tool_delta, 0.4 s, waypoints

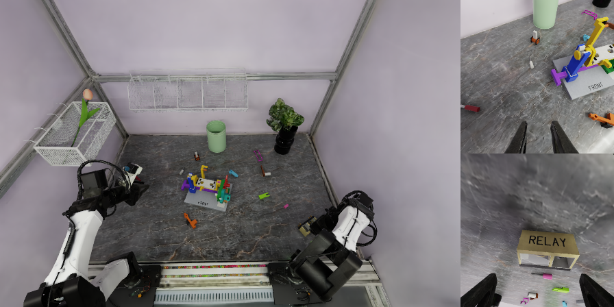R 366 797 282, -10 96 25, -82 6 -57, 90. L -346 692 398, 41 61 68, 85 1 -52, 23. Camera 878, 0 77 63, 100 0 0

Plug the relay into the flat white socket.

R507506511497500507501 L500500500500500500501
